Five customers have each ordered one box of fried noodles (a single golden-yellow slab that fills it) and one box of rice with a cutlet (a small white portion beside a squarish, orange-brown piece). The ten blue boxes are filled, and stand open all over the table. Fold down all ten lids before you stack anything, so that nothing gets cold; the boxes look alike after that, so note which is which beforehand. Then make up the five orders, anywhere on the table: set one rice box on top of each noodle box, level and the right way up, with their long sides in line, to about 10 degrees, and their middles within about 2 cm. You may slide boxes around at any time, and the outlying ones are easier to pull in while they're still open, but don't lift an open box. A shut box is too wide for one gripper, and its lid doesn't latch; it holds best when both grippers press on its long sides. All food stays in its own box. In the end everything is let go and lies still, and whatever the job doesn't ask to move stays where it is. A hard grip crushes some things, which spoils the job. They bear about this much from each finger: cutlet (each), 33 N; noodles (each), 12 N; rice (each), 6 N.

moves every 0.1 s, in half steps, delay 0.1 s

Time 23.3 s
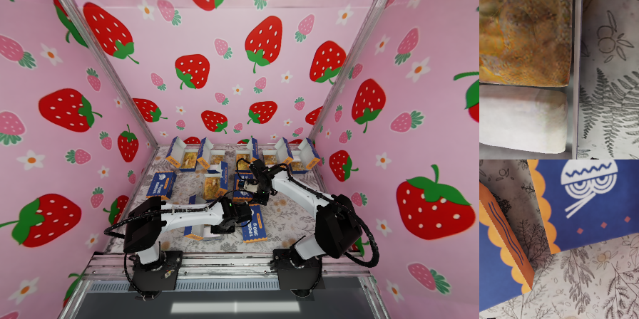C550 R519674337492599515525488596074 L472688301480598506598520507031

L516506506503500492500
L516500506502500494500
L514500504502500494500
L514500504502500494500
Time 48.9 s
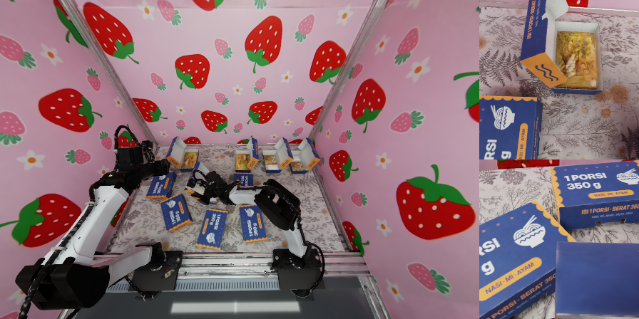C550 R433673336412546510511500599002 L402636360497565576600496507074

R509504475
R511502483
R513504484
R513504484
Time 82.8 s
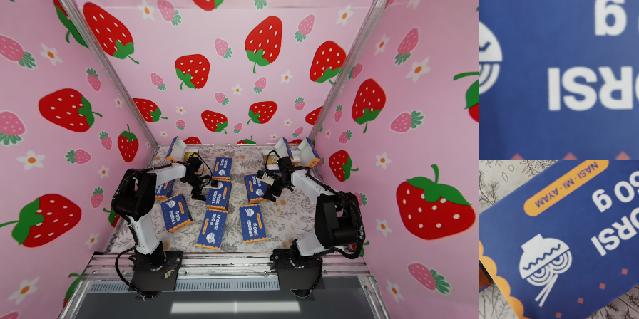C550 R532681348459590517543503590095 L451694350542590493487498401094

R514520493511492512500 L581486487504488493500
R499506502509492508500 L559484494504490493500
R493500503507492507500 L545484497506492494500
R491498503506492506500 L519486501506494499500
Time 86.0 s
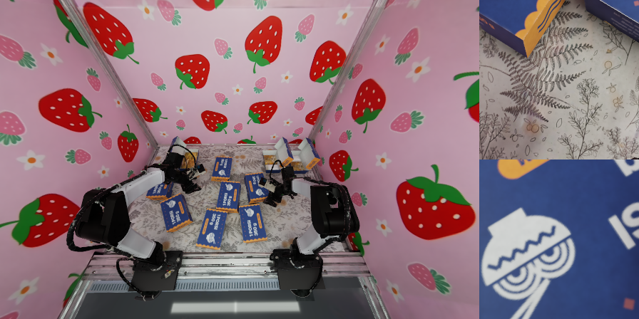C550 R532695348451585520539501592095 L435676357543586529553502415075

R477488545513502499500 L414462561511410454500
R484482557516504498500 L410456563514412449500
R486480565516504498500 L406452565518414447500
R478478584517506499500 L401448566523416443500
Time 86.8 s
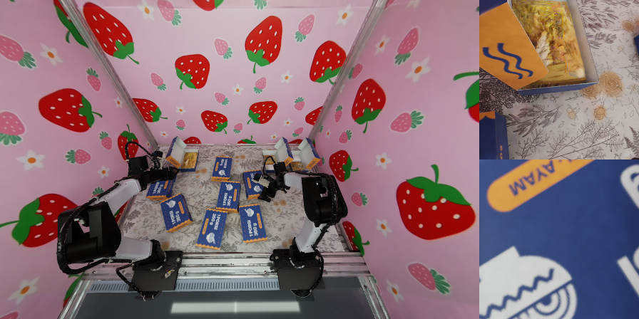C550 R526696356451585517539505592096 L399664373525562574596474489075

R481464586526504501500 L463498567519470472500
R493470558522502500500 L490526565509484482500
R503474538517502499500 L503534567507492490500
R518476517508502498500 L511528574508496496500
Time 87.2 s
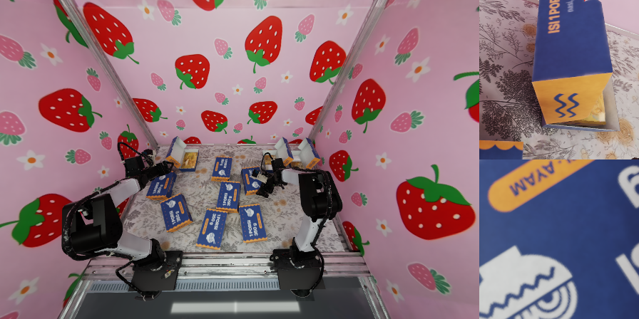C550 R524696362451585518540503592096 L392666380520556581592461504075

R529476496502500497500 L513520581512498501500
R535456487 L512518580512498501500
R532436481499500497500 L511522574510498499500
R517424489504498498500 L510518562507498500500
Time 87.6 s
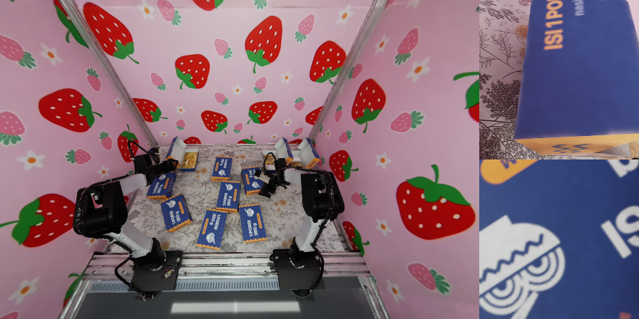C550 R528694361452586518541504591096 L394671389521555581592460504075

R506426502507498500500 L508514549507498500500
R501448506507498500500 L507506533507498500500
R500468500 L505502525507498500500
R499478497 L503502521507498500500
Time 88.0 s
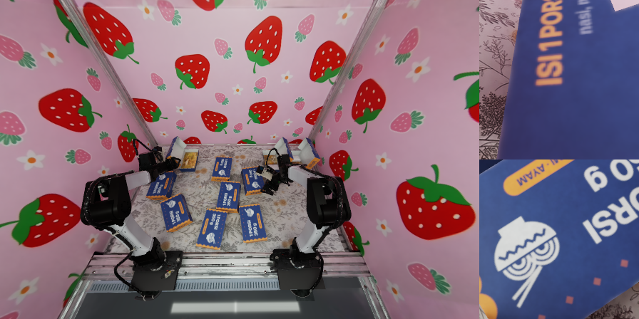C550 R530687361452586520541502591096 L395673394521555581592460503075

R500480500 L503502521507498500500
R499478502 L504504519506498502500
R498478503 L504504519
R499480504 L503504517
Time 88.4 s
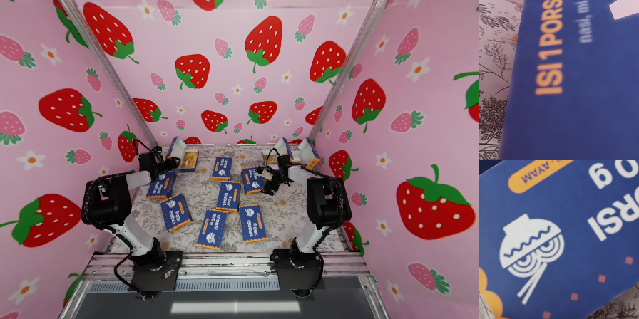C550 R530686360452586519541503591096 L395674394520554581592460504075

R499484504 L499500512
R498492503 L498494506
R500498500 L498496503
R500502500
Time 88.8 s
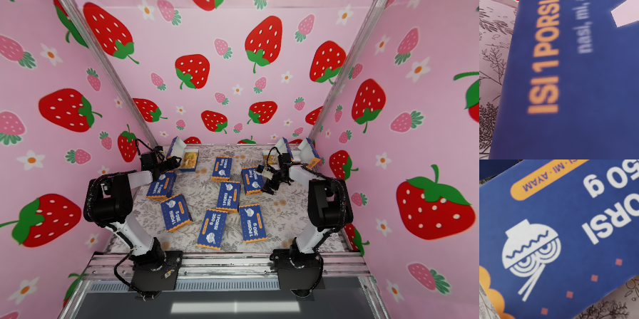C550 R530684361452585521541501591096 L395674396520553582592461503075

hold
hold
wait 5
R506500499497498493460 L501502498498500499460
R513498499496494485460 L501502498498500499460
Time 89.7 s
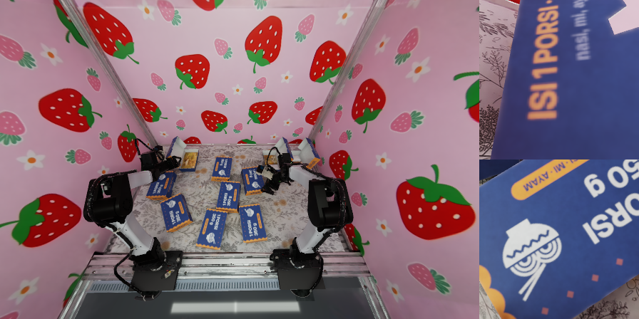C550 R530684361452585521541501591086 L395674396520553583592461503066

R521488509496488473460 L501502498498500499474
R529484517495484463474 L501502498500500500488
R538486525494482455483 L504500493500502500488
R538494525492480451500 L505500489500502500488
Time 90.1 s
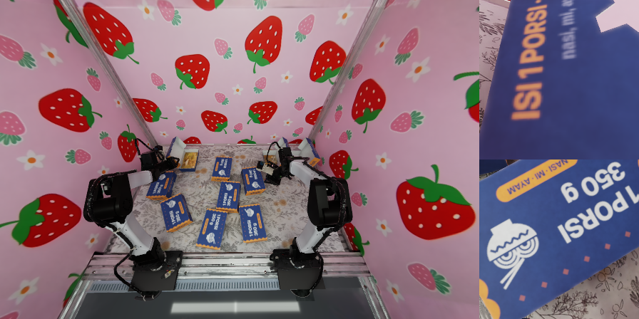C550 R532677366459588522536493593033 L395673396520553583592461503043

R540506527488478449500 L513500470500504500490
R544514532487478448500 L519500450500506500490
R546522535487478448500 L529500416500510500490
R549526538487478448500 L539502391498514499490
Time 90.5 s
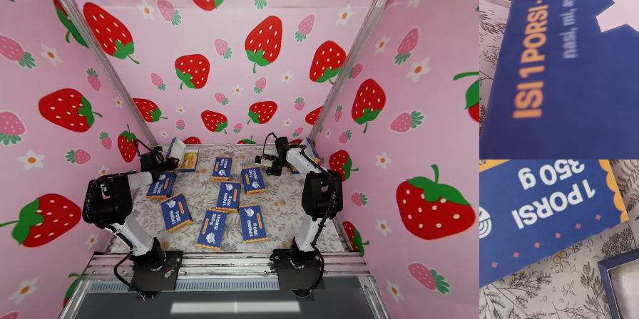C550 R536673375475595521524485596031 L396673394519552583592461504043

R546532535487476448500 L546504377496518499490
R543534536487476451500 L550506370497520498490
R538544530486476452500 L551506373497522498490
R533550527487478455500 L551508373495522497490
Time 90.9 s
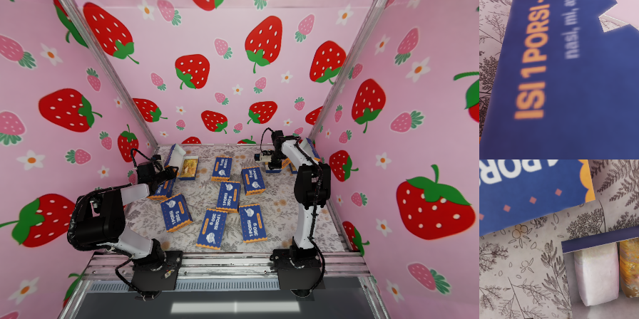C550 R541674385493598519511482598031 L399674377519553583592462503043

R525548517487482465500 L547508390496522495490
R518542509489488473500 L544506402498522496490
R513532499489492481500 L536504428499518494490
R511526495491496484500 L531504446501518496490
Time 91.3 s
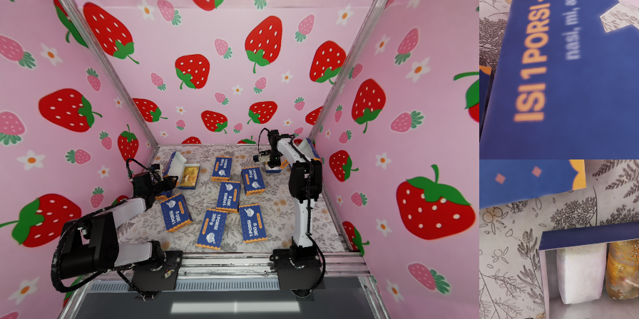C550 R543678390504598517501483599031 L403674363522554581593462500043

R508524491492498487500 L528502466501516496490
R507524490492498490500 L527502474501516496490
R507526490491498492500 L527502477501516496490
R507526490491498492500 L524502478501514496490
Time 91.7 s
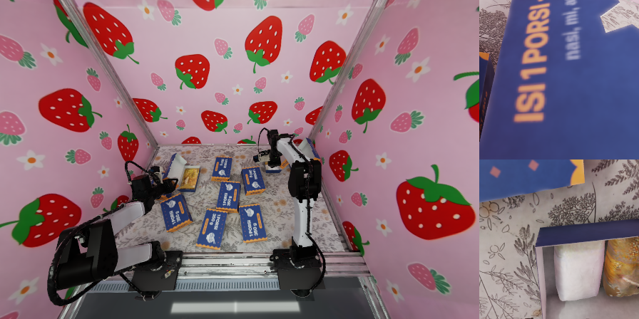C550 R544678390506598517499483599031 L403674360523554581592462499043

R505524489491498492500 L524502478501514496490
R503518492494500494500 L524502478501514496490
R502508494 L525502481501514496490
L521502487501512496490
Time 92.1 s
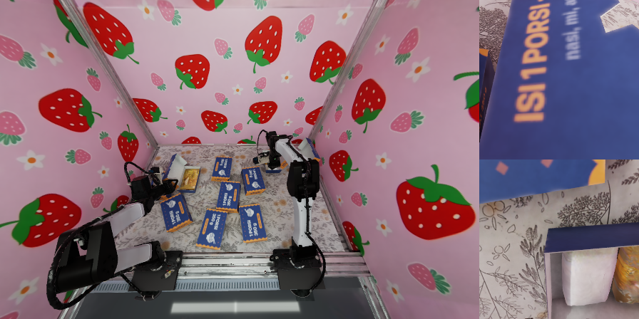C550 R544681390509599514498486599031 L404674359524554581592462498043

L517502492501510496490
L516502494501508496490
L514502497499506497490
L511502498
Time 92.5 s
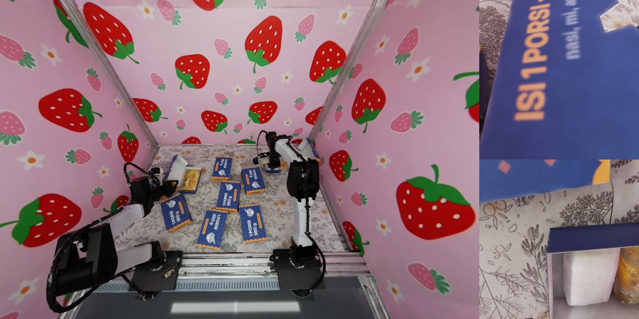C550 R544681389510599514498487599031 L405674358526553581592462495043

L508502498
R499496502 L508502498
R499496502 L508502498
R501496503 L507502500
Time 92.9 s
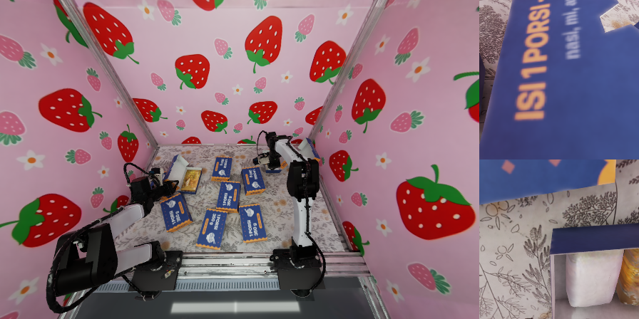C550 R544681389510599513498487599031 L405674357527553580592462494043

R501496503 L506502499
R499496502 L504502501
R499496502
hold
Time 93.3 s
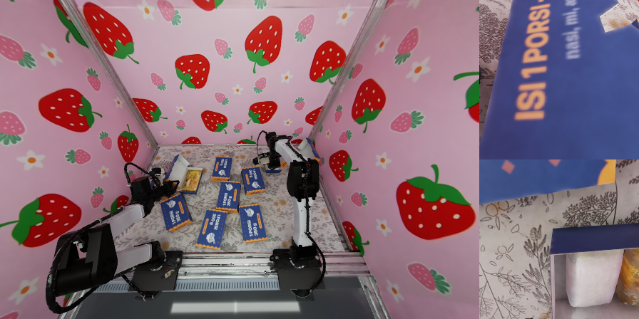C550 R544681389510599513498487599031 L406674357528553580592461493043

hold
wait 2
R498504506 L498502499498500499532
R498514511504498501500 L499504497498500499532
R497534508 L490506486494498501522
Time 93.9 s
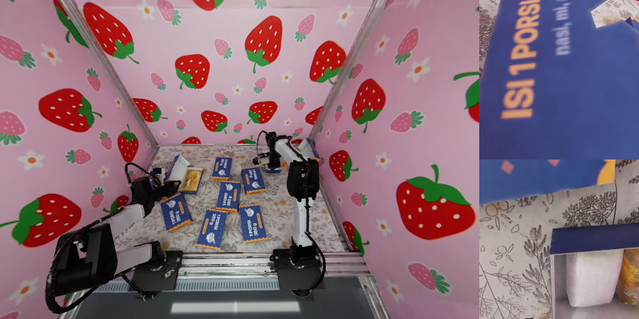C550 R544681389510599513498487599031 L409674357533552579590459490062

R499554504 L471506478492490504500
R498552499500498500500 L457496457487486508500
R500540500500498500500 L448484441485484512500
R499526504 L435464442474482521500
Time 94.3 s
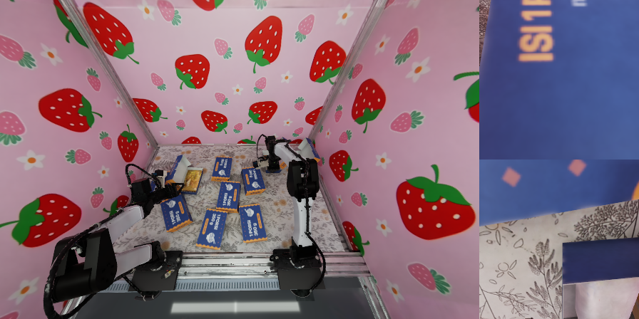C550 R544688388510599513498487599031 L411674351539555574588454488074

R498518503 L429456451460480528500
R499514502 L418430475446482541500
R500514500 L406418486437482552500
R500514500 L383434499424484560500
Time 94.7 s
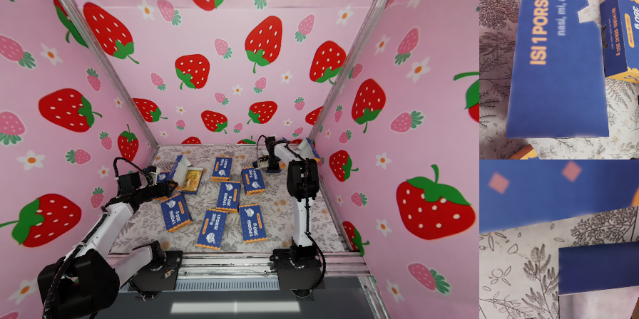C550 R544689389509599514498486599031 L406661348534566567591458495074

R499514497 L366458502416484564500
R499514497 L357500513417488563500
R499514497 L355522516425490563500
R499510497 L380558511443494553500
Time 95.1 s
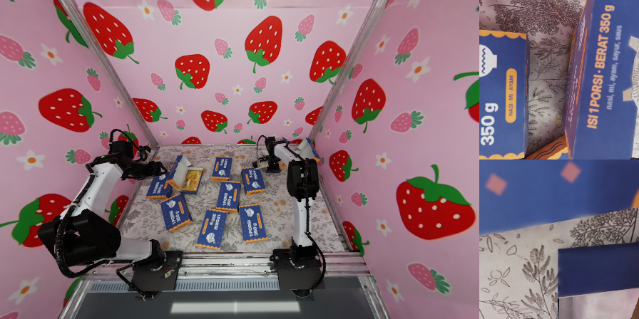C550 R544689389509599514498486599031 L393651358518589542597477507074

R499508497 L400576506462496547500
R498504499 L434580487476498537500
L456576487487498530500
L489552488492504526500
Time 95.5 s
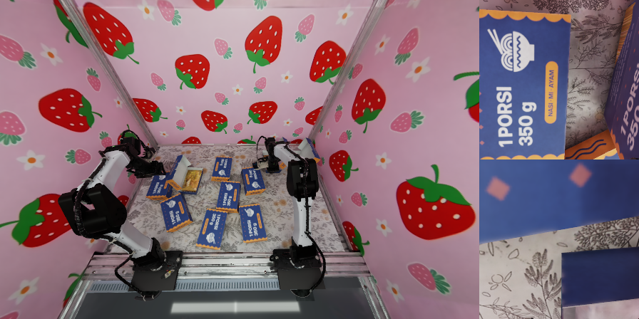C550 R544690388510599513498487599031 L387663360510597524599488508074

L513526492495508526500
L541500503502516526500
L559492505507520526500
L567506504508520524500
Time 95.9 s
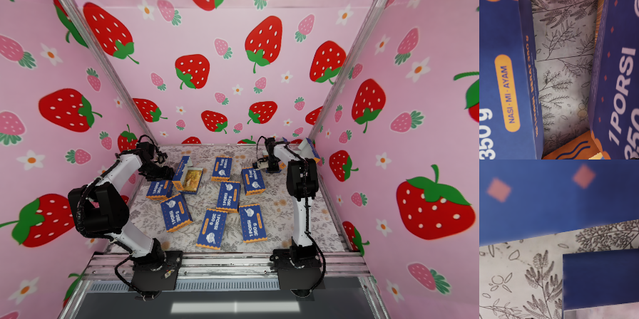C550 R544691388510599513498487599031 L399670359512597519599488497074

L566518505509520525500
L540524505508514524500
L519520508508508524500
L486500514508500524500
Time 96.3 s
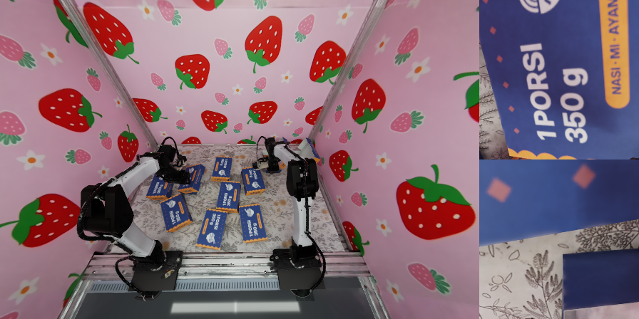C550 R544691388510599513498487599031 L419674357516597516597488478074

L465488517508494524500
L450488517508490524500
L448488516508490524500
L448488516508490524500
L448488516508490524500
L450488517508490524500
L450488517508490524500
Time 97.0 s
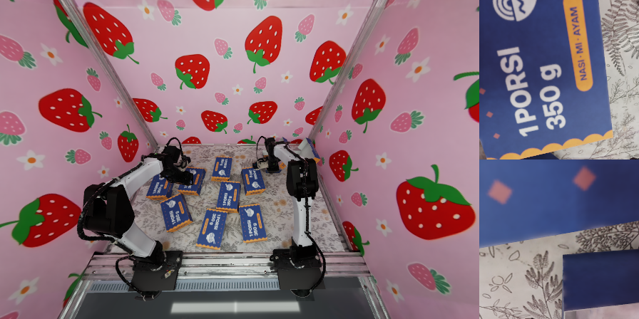C550 R544691388510599513497487599031 L421674357516597516596489475074

L453488517507490522500
L460488514507492519500
L467492509504494515500
L475494505504496512500
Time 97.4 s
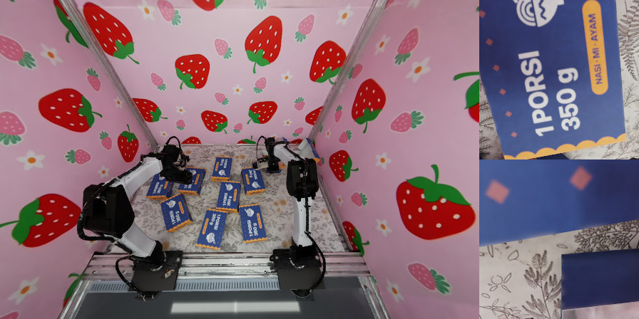C550 R544691388510599513497487599031 L419673358510598519597494477074

L484496502502498508500
L493498500
L497496501
hold
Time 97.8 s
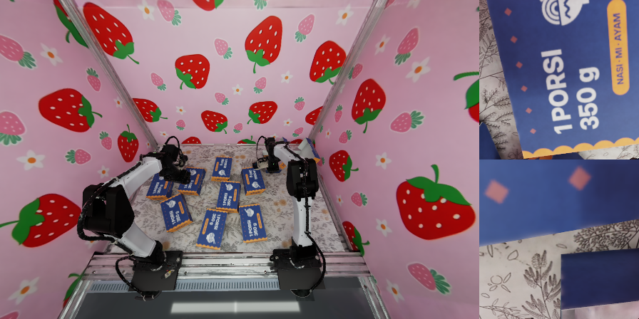C550 R544690388510599513497487599031 L416673359505598519598499478074

hold
hold
hold
R502500501500500500470
R500500500500500500470
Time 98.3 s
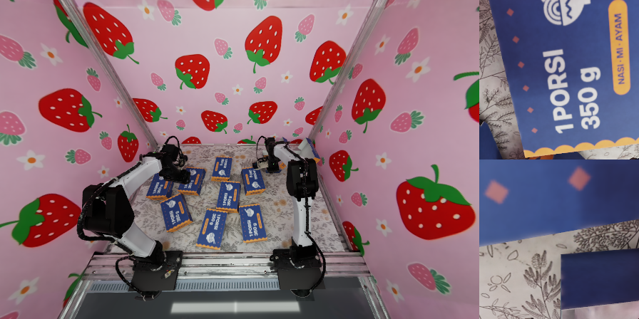C550 R544690388510599513497487599022 L416673359505598519598499478074

R500500500500500500489
hold
R502500497
R502498494502504501500
R504498476502508501499
R506496458502510501499
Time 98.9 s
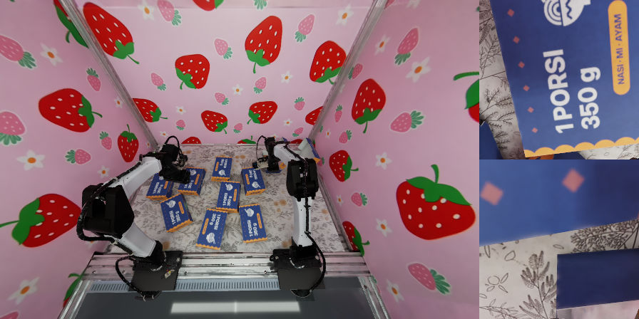C550 R544690389509599514497486599002 L416673359505598520598499478074

R510496427502514501499
R512496402499520502499
R512496381494522501499
R511496375494524501499
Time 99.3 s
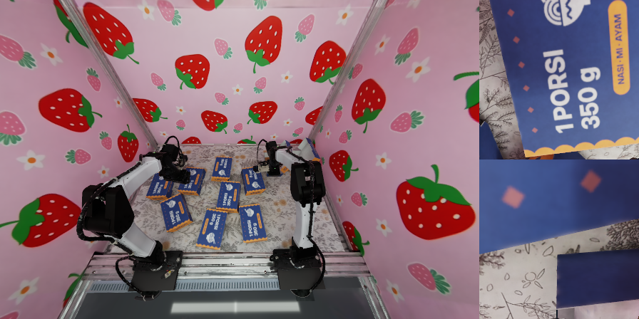C550 R545690380509598516502484599002 L416673359505598520598499478074

R509496374497524501499
R507496370498524499499
R504496371498524499499
R502496374498524499499
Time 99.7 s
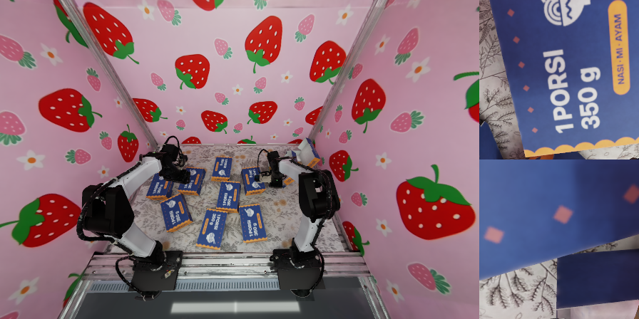C550 R545690360510599513511486598002 L416673359505598520598499478074

R502498374498526499499
R502496374498528499499
R500496373498528499499
R499496372497528498499
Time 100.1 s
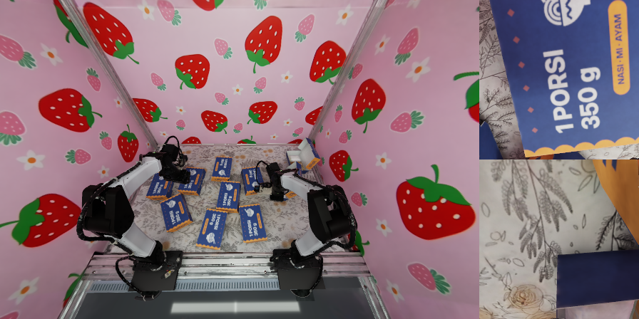C550 R544690341510599511519487597002 L416673359505598520598499478074

R498496376498528496499
R498496381497528498499
R499496396499524497499
R501496412499520497499
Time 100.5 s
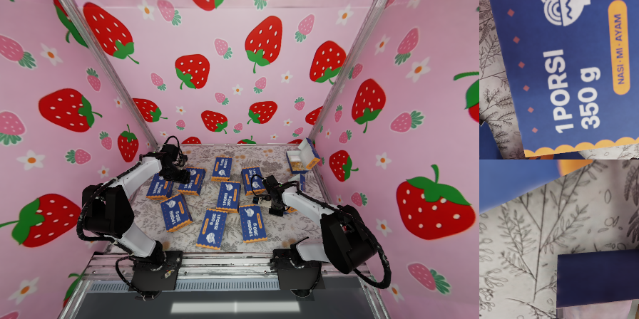C550 R541690323511599510527487596002 L416673359505598520598499478074

R504498440499516497499
R507498461501512498499
R510498478502510497499
R513498484502508497499
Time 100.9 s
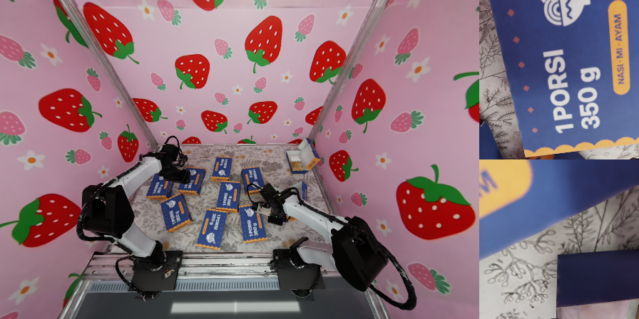C550 R539690315511599509530488595002 L416673359505598520598499478074

R513498487502506497499
R514498490502506497499
R514498490502506497499
R514498490502506497499
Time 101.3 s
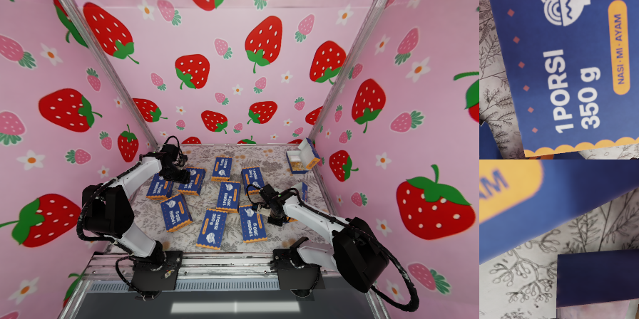C550 R539690314511599509531488594002 L416673359505598520598499478074

R511500491
R508498496
R504498501
R502498504
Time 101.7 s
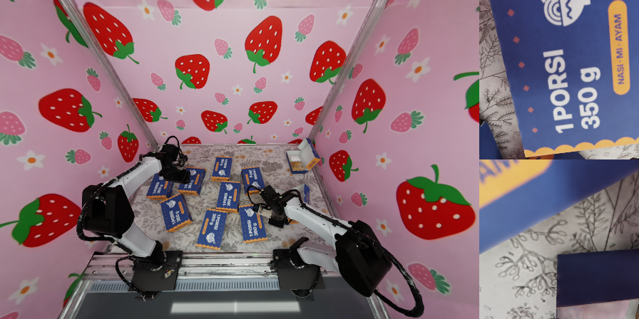C550 R540690313511599509533488593002 L416673359505598520598499478074

R502498504
R502500504
R502500504
R502500504
R502500504
R502500504
R502500504
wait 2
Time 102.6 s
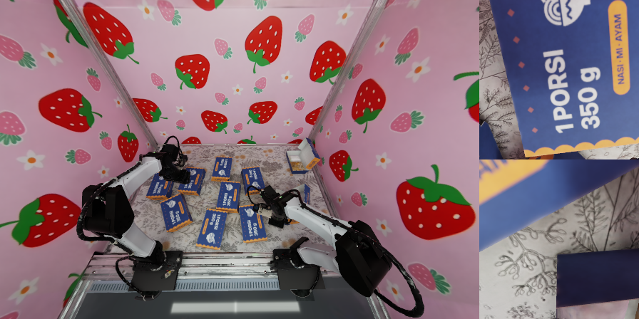C550 R540690313512599509534488593002 L416673359505598520598499478074

hold
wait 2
R501498503500498500540
R501498498498498499540
R501490491496498499540
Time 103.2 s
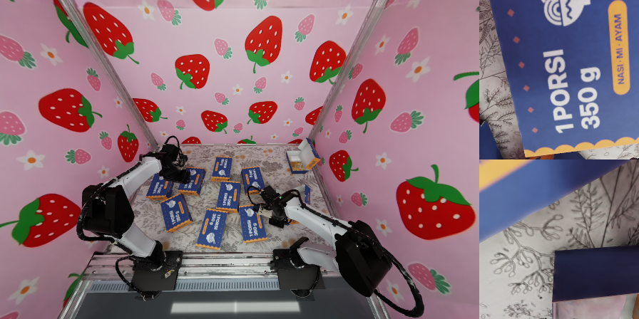C550 R541690313514599510533486593028 L416673359505598520598499478074

R499480483490498501535
R507448476484502502527
R510420471479506503510
R520388473477516506500
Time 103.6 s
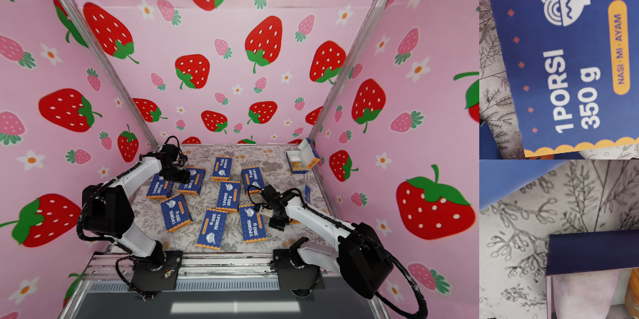C550 R543685313517598510533485593074 L416673359505598520598499478074

R533370472473526511500
R544364477483536518500
R547366481494542527500
R561396488504552529500
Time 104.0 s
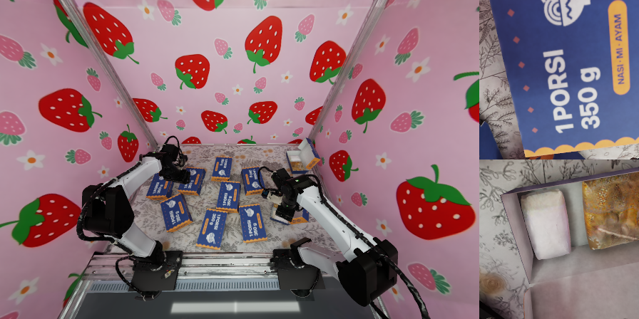C550 R550663317515599509550485586074 L416673359505598520598499478074

R573424498512560529500
R594464507511568527500
R608486521514574526500
R620500532518570524500
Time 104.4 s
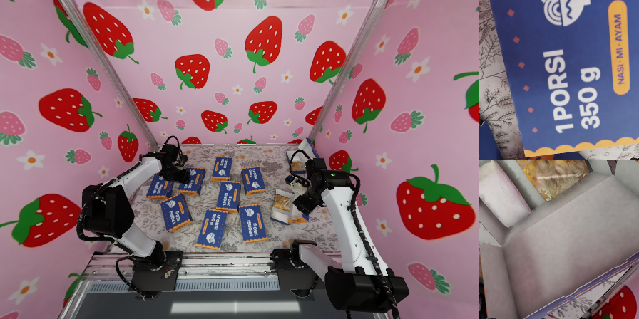C550 R568651317512599512581483557074 L416673359505598520598499478074

R627506548526564519500
R604526553529544514500
R580544553529530510500
R535570545522512510500
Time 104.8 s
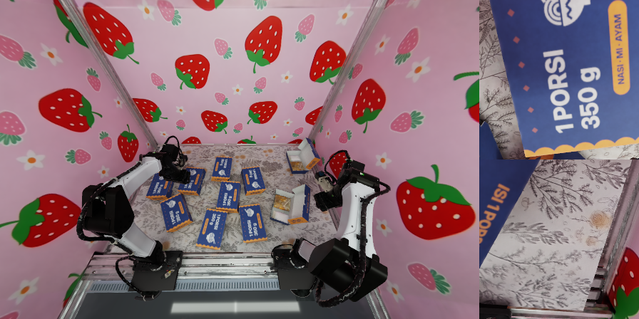C550 R590654318513598514597484519074 L416673359505598520598499478074

R503592535516500513500
R471580533510490514500
R451556537508482513500
R424520553511472512500
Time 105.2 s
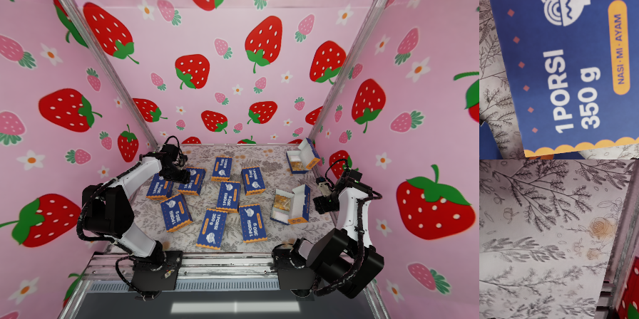C550 R592666319512598514598486517074 L416673359505598520598499478074

R402502560511466512500
R385500568511460512500
R376504571511458512500
R375522568508460513500
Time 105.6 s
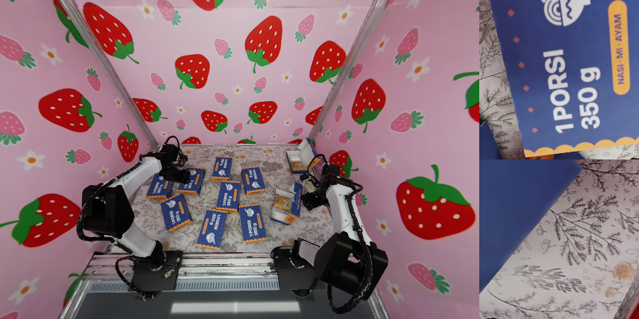C550 R578668328508598518591485538074 L416673359505598520598499478074

R379540563506462513500
R400546546501470513500
R418544530497476512500
R446520520499488512500
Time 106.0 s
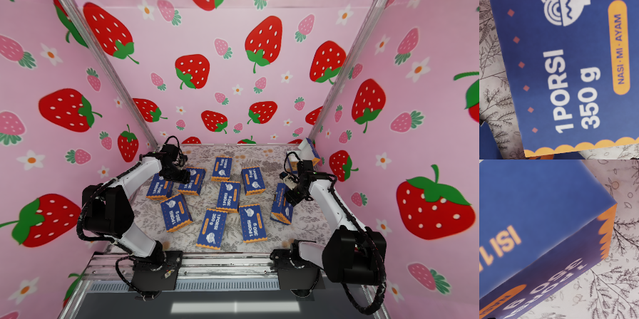C550 R561672335502598520580486559074 L416673359505598520598499478074

R464502514499494512500
R476498508501498510500
R480498508501500510500
R481498507501500510500
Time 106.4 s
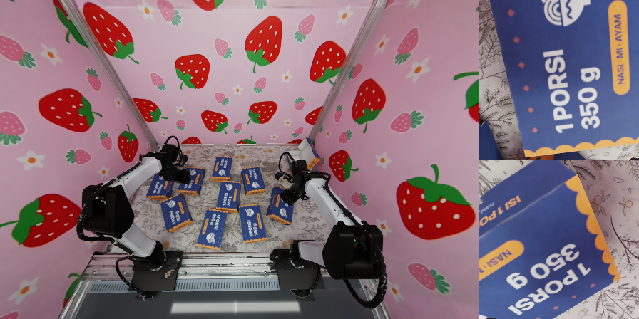C550 R558673337502598520577486562074 L416673359505598520598499478074

R481498507499500512500
R481498507499500512500
R481498507499500512500
R481498507499498512500
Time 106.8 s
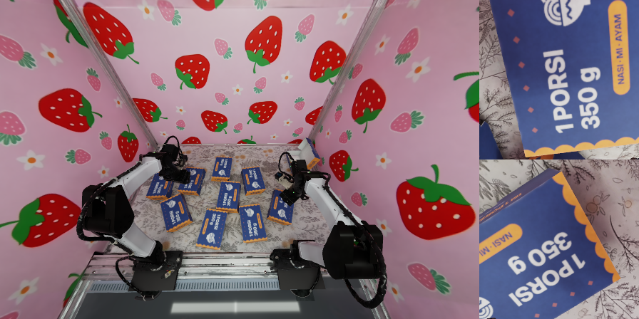C550 R558673337501598520578486561074 L416673359505598520598499478074

R483500503499498509500
R489500502498498506500
R493500500
hold
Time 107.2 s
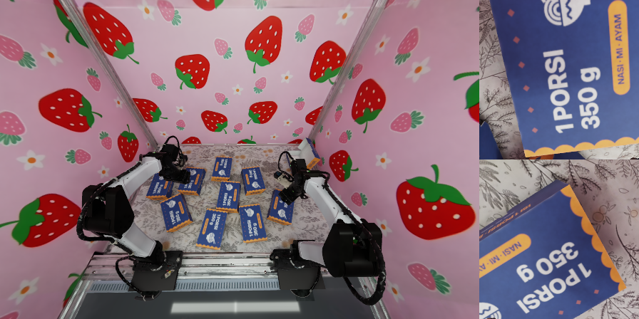C550 R556673338497598520578490562074 L416673359505598520598499478074

hold
hold
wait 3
R506496516508510506500
R512494532516518513500
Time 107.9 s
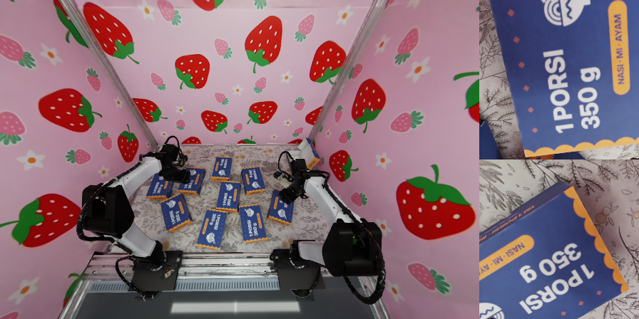C550 R555673338497598519578490562074 L416673359505598520598499478074

R537486560531536525500
R559482585544552534500
R581476602556560542500
R590474610564560545500
